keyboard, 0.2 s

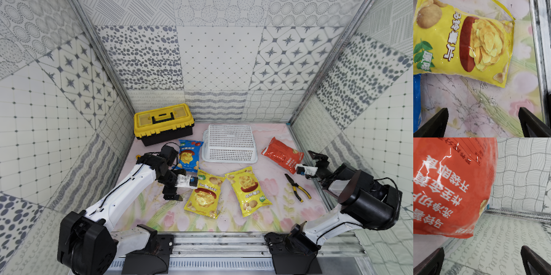R 559 707 416, -13 34 93, -2 -94 34, 91. L -109 668 236, 39 92 -6, -14 -1 -99, 86. Camera 799, 0 78 63, 100 0 0

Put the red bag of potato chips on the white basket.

-
